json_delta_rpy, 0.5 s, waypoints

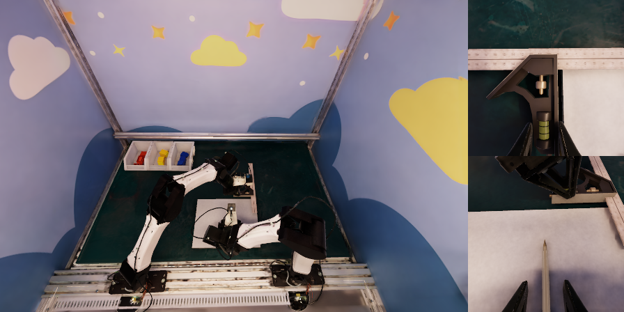R 214 -49 42, 78 -4 -62, -7 -100 -1, 34. L 363 -89 43, -1 -50 -86, -100 3 0, 27. Camera -156 -26 891, 67 -5 -74, -4 -100 3

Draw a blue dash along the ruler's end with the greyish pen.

{"right": {"position": {"x": 1.6, "y": 1.3, "z": -22.2}, "rotation": {"roll": -0.7, "pitch": 0.8, "yaw": 0.3}}, "left": {"position": {"x": -9.8, "y": 1.1, "z": -14.6}, "rotation": {"roll": 0.2, "pitch": 0.1, "yaw": 0.5}, "grip": 0.00}}
